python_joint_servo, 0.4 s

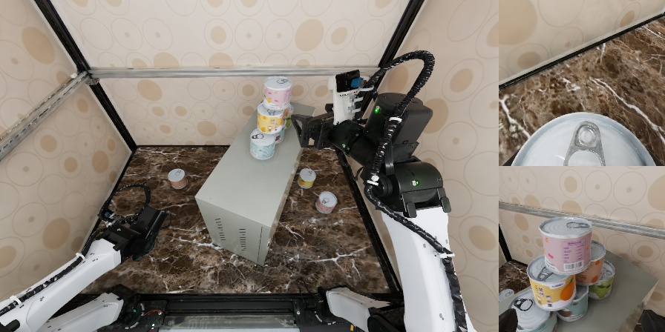R joints 7 71 104 -41 -15 -3, 338 -216 518, 91 40 -14, 40 -92 0, 97. L joints -23 60 34 -48 -56 -73, 226 359 133, 46 70 -55, 84 -54 2, 73. Camera -57 -59 799, 64 -1 -77, -2 -100 0
right.servo_j([0.127, 1.243, 1.812, -0.710, -0.259, -0.054])
right.gripper.move(0.097)
left.servo_j([-0.407, 1.046, 0.587, -0.836, -0.971, -1.282])
left.gripper.move(0.073)

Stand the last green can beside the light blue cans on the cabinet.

right.servo_j([0.089, 1.208, 1.766, -0.771, -0.276, -0.061])
right.gripper.move(0.098)
left.servo_j([-0.531, 0.992, 0.781, -0.972, -0.959, -1.117])
left.gripper.move(0.059)
